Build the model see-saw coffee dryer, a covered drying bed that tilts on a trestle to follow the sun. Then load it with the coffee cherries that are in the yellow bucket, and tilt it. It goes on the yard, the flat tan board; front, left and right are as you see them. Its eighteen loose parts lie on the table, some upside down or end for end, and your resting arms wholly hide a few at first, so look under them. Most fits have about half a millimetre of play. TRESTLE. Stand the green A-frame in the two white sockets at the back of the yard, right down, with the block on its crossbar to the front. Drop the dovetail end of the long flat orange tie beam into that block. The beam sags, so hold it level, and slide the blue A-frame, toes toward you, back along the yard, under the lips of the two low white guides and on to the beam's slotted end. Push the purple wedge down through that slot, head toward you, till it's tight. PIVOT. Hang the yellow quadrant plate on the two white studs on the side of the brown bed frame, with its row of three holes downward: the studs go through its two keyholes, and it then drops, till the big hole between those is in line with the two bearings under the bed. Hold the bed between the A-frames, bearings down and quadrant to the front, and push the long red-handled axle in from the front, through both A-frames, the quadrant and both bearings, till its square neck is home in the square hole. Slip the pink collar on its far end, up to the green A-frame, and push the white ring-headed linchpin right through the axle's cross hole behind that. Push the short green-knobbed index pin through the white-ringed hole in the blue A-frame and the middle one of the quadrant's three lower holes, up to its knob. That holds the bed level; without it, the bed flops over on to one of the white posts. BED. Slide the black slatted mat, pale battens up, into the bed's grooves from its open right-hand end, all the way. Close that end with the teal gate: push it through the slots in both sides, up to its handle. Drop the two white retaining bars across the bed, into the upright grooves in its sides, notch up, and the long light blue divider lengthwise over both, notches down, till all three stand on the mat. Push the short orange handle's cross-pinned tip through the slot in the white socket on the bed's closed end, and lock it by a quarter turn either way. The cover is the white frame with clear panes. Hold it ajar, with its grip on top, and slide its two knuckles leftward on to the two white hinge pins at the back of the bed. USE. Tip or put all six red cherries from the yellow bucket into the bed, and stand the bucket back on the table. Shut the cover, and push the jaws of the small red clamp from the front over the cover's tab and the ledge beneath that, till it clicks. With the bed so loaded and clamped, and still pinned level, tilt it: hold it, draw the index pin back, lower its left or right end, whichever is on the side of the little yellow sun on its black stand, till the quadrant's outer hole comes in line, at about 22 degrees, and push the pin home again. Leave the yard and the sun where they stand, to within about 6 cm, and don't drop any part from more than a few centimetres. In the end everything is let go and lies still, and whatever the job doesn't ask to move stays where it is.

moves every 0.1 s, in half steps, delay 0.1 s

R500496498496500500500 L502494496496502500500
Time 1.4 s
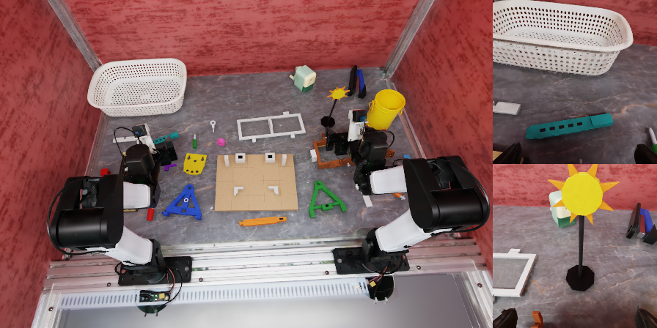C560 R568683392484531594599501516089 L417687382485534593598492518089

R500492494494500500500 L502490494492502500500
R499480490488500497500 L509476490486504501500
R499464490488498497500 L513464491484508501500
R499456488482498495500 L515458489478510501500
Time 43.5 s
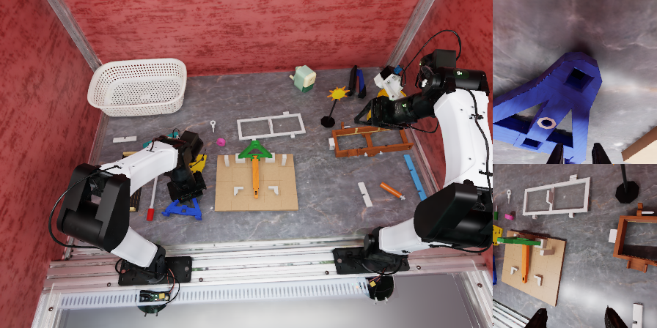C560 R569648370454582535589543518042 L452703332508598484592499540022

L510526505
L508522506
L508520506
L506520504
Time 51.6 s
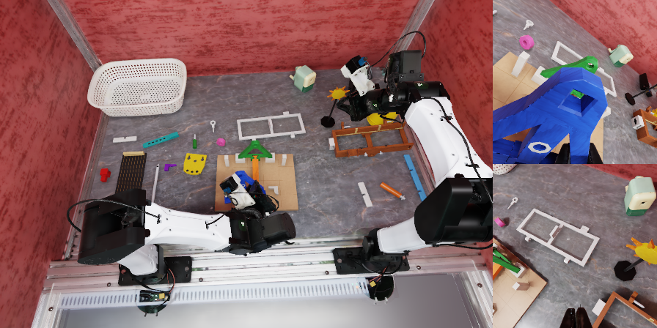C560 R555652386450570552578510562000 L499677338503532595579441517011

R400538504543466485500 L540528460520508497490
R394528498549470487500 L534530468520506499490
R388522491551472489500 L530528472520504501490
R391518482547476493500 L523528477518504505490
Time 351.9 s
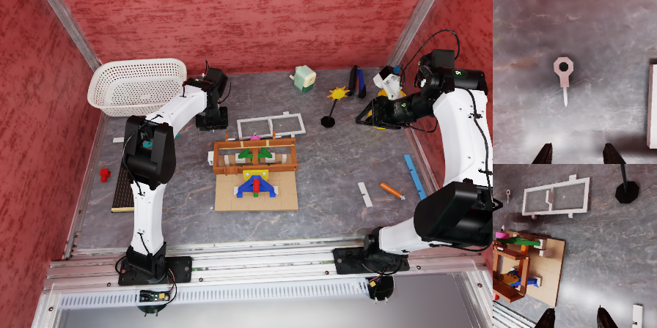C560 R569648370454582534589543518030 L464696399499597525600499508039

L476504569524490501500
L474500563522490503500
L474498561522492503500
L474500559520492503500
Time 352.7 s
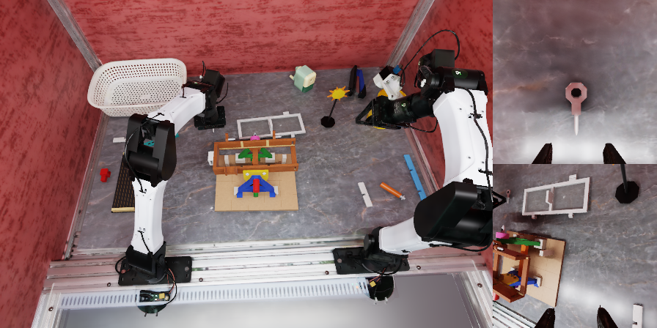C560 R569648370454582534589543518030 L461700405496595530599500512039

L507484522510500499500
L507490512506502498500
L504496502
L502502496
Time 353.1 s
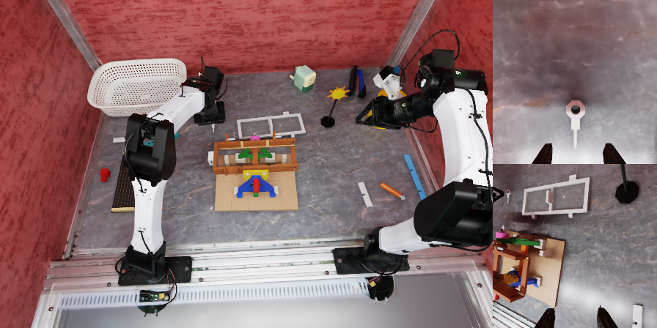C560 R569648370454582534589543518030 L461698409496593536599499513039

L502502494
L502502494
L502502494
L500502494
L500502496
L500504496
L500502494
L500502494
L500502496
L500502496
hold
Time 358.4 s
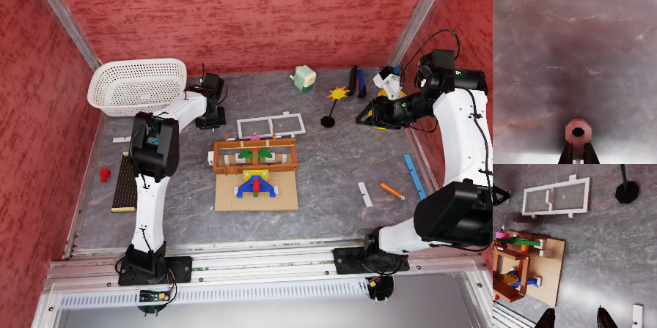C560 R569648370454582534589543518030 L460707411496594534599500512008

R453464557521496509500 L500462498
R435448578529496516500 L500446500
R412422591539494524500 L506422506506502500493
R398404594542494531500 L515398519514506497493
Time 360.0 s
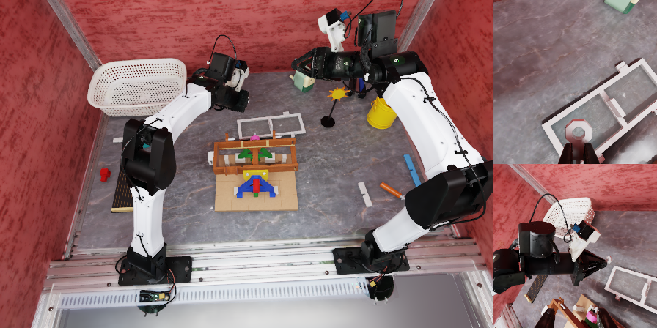C560 R524620393423543548564558550030 L492675411542576549586482453008

R499484520510504503500 L583290485582552477493
R499486520508504500500 L579286479584550477493
R499490516508504500500 L572284468584548477493
R499494512 L566284460584546477493
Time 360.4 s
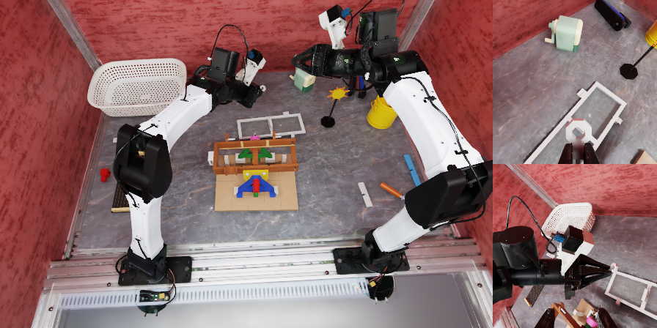C560 R524618394423541550564558551030 L504660409561560552571490430008

R500498506 L555292457579542479493
R500500502 L545302455577538481493
L532324460567528482493
R500504498 L522342461559522483493
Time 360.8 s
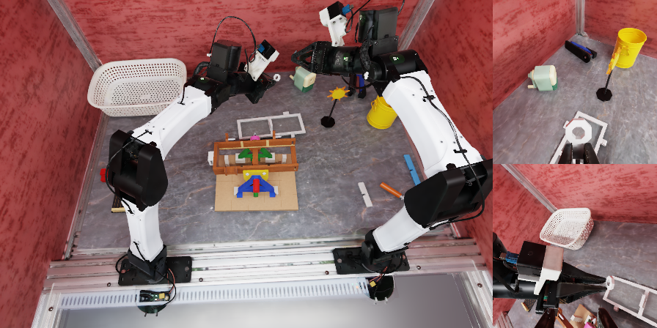C560 R524617395424539552564556552030 L513644404575543550554504416008

R500504498 L512366471549514485493
R500504498 L503382478541508486493
R500504498 L497392484535504486493
R500504498 L495396486533502488493
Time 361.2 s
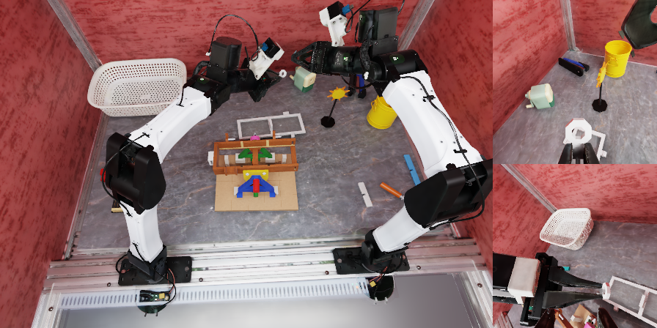C560 R524617395424539552564556552030 L516639401579537548548511413007

R500504498 L495396486533500488493
R500504498 L495396488531500488493
R500504498 L495402488529500488493
R500504498 L496418492525500489493
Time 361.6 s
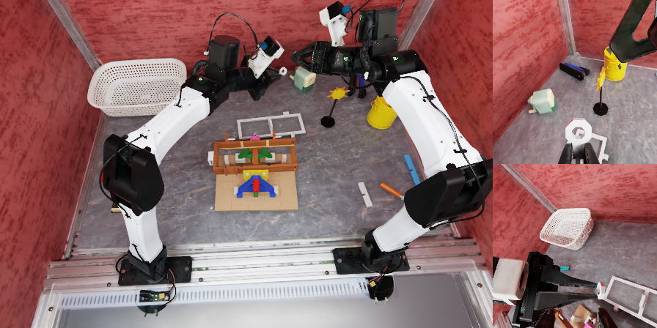C560 R524617395424539552564556552030 L515634400580534549547514413007

R500504498 L498448496516500493493
R500504498 L500480502506498496493
R500504498 L502506506
L502514506
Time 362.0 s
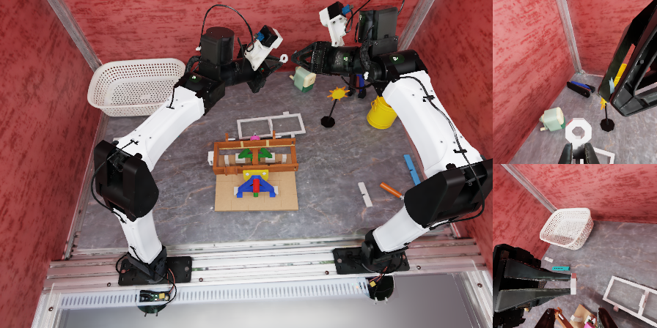C560 R524617395424539552564556552030 L515624399582524552548521415007

L500514506
L500514506
L500512506
L500512504
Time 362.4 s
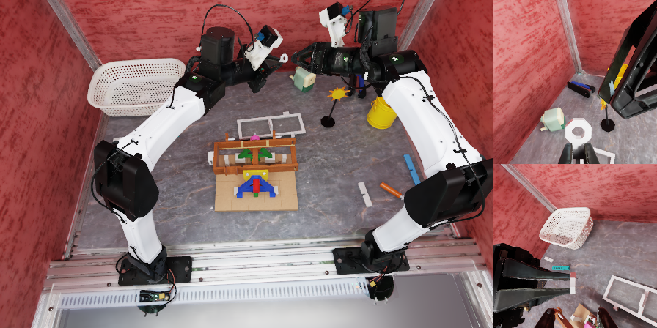C560 R524618395424540552564557552030 L515624399582524552548521415007

L500512504
L502512504
L502512502
L502512502
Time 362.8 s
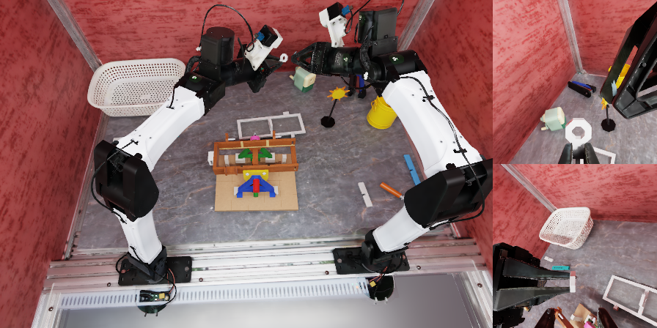C560 R524618395424540551564557551030 L515624399581524553549521415008

L502510502
L502510502
L500506500
hold
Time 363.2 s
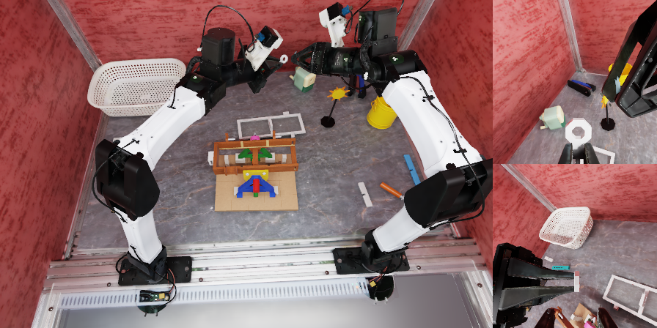C560 R524618395424540551564557551030 L515625400581525553549520415007

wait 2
R489504509500498498500
R481508519500498494500
R479508523500498494500
R480506527
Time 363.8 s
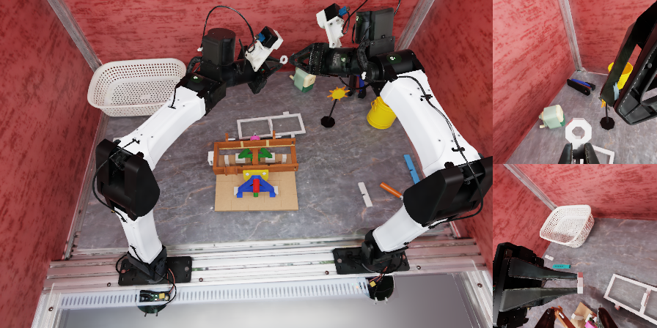C560 R522619396424541550564557551030 L515626400581526552549520415007

R485502523
R487496521506502496500
R487494521508502498500
R488492525508502498500
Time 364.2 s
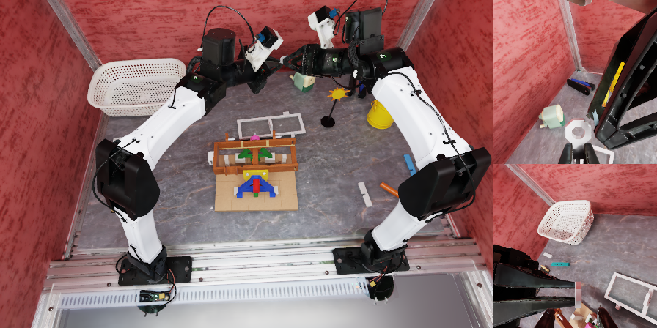C560 R519622397424543548564557551030 L515626400581526552549520415007

R493490524508504500500
R493490524508504500500
R493488522508504500500
R495486520508502500500
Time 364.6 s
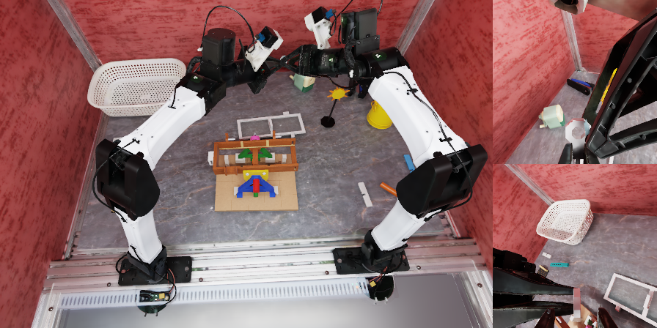C560 R518623398424544548565557551030 L515626400581526552549520415007

R497488520508502500500
R499486520508504500500
R501484518508504500500
R501484518508504500500
R501484518508502500500
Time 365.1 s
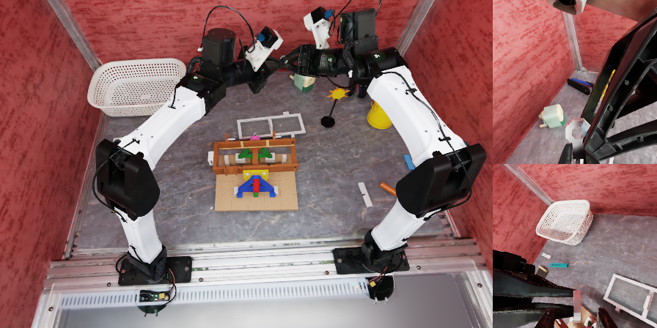C560 R517623399424544549565556551030 L515626400581526553549520415007

R499486516508502500500
R501490510
R502494504502502500469
R502496502502500500469
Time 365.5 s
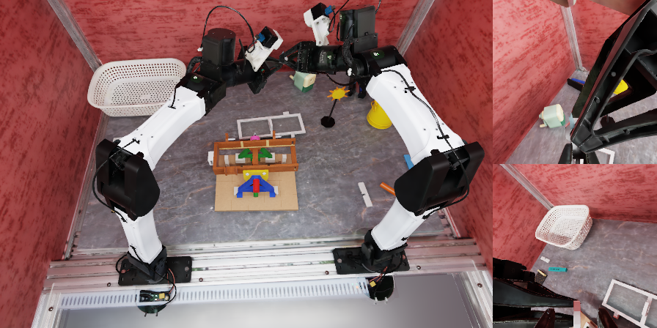C560 R517621401425542550565555552021 L515626400581526553549520415007

R502498500500500500487
hold
hold
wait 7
R500498498 L500498500502500500526
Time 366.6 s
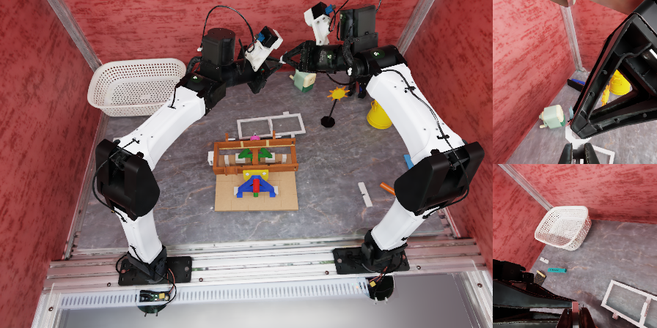C560 R517621401425542551566555551004 L515626400581526553549520415008

L500498500502500500526
L498498500500500500520
R500504498 L498496500
R502506500 L490492495
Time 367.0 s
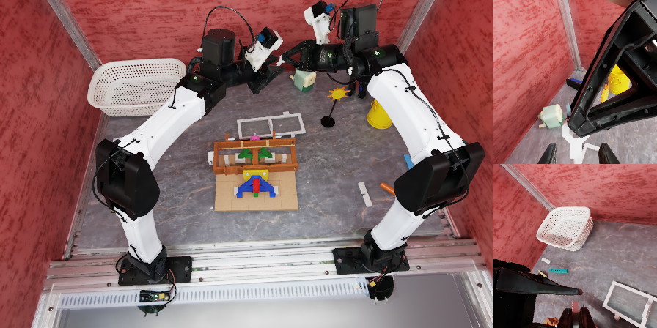C560 R517620401424541550565555552004 L515626400581526552548519415032

R502506500 L483492491
R502506500 L473488484
R500506500 L467482480
R500506500 L453476475
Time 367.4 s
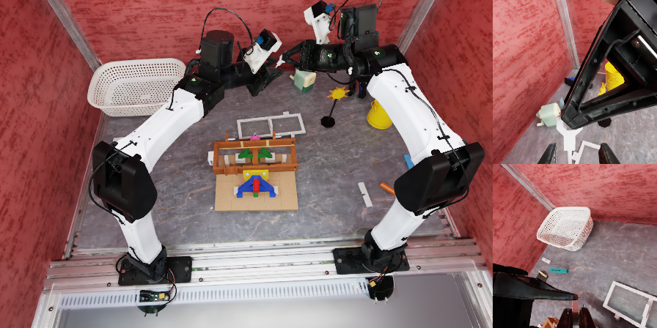C560 R517620401424541550565555552004 L514626397582526551548519414032

R502506500 L440478472
R498494498498500496496 L425488474496494502500
R492484496498500494496 L417498477490492503500
R475498488501496480496 L403520488478484507500
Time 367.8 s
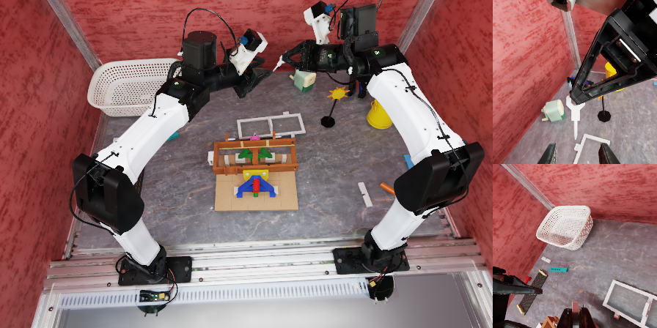C560 R517620400424542550565555552004 L506622394581525552549520415032

R461520482502492466496 L392540498467480508500
R444562469503484448496 L374564501453472509500
R440594464502480436496 L364580500443466509500
R444618459504474426496 L354590487434460506500
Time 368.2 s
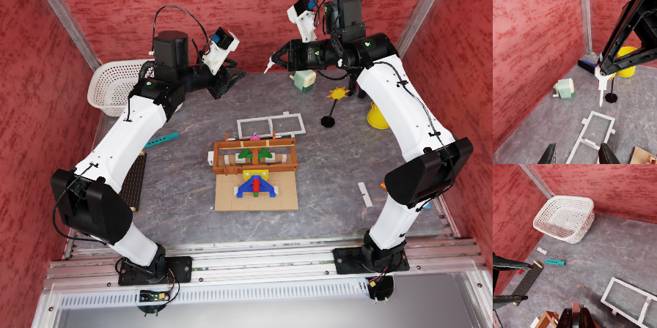C560 R508621397427551546568544559005 L487625393573534559559512420032

R449622455509468422496 L353590473430458504500
R457616451513462423496 L353588453426454500500
R461608452517458423496 L353584437426452498500
R471596456518456429496 L361578418424452494500
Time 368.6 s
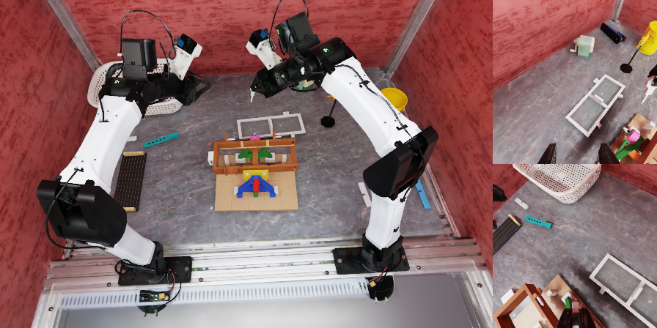C560 R496638389441573534565518574005 L463635391559553560575491435032

R478588461518456435496 L368574402424450492500
R490580469515460443496 L386566391426454490500
R495572478513462449496 L403558386431456488500
R503564486510470461496 L426548391437462486500
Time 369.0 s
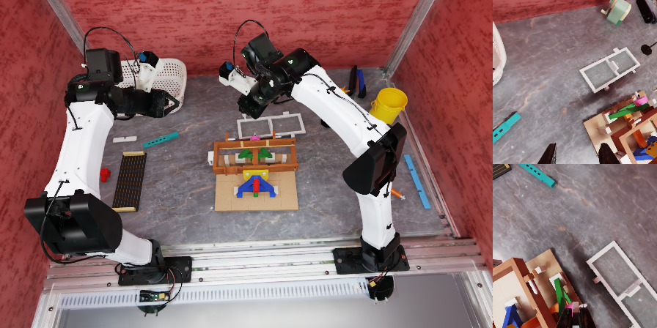C560 R489652382457586528547495588005 L441643380547569555588471461032

R507560490508476466496 L442542396445466487500
R516548495505484476496 L463534414453472487500
R520546499503492484496 L474528426461478490500
R520542499501498488496 L487520449472486492500
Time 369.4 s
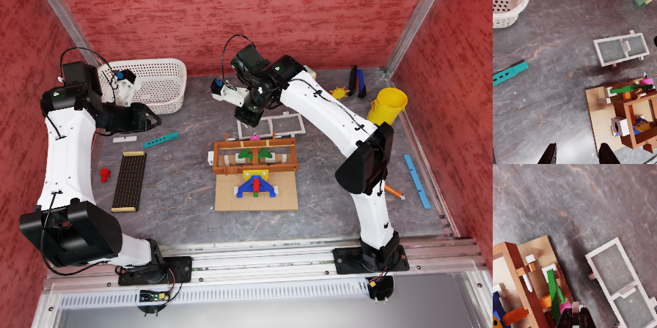C560 R488659380465590526534486593004 L432647367543578546590460483032

R516526501502500494496 L492516465480490495500
R512504505506500498496 L495514478484494497500
R512496505506502500496 L497512484488496497500
R512492503506502502496 L495510488488496497500
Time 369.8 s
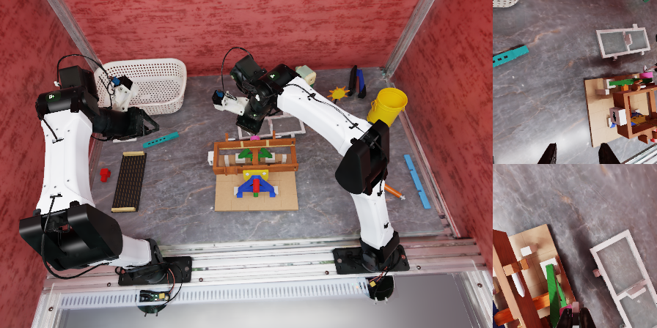C560 R490667380469592523532487594004 L431648363543579543590457488032

R514492501506502502496 L495510488488496497500
R514486501506502502496 L497510490490496499500
R514478503508502502496 L498508496494498500500
R512472503508504502496 L498506500
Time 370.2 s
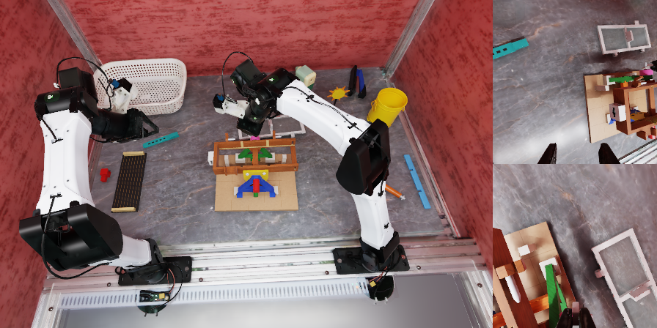C560 R490669380469592523531487594004 L431648362544580541589456491032

R514474501506504502496 L498504502
R514476501506504502496 L498504502
R514476501506504502496 L498504504
R512478501506504502496 L498502504
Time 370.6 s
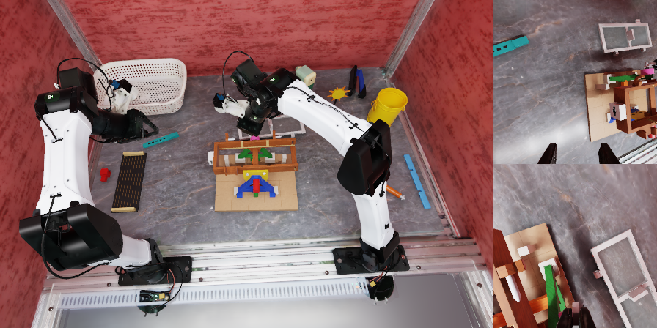C560 R490668380468592524531486594004 L431649361543581540589456492032

R508484502
R504498502
R502506500
R502510500
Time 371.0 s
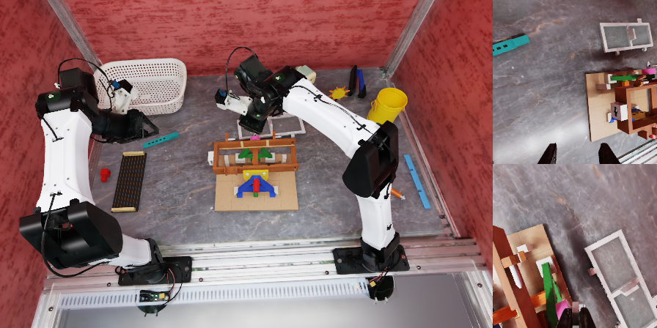C560 R491665380467590527532484593004 L431649361543581539589456492032

R500508500
R500504500
R498504500
hold
R498504500
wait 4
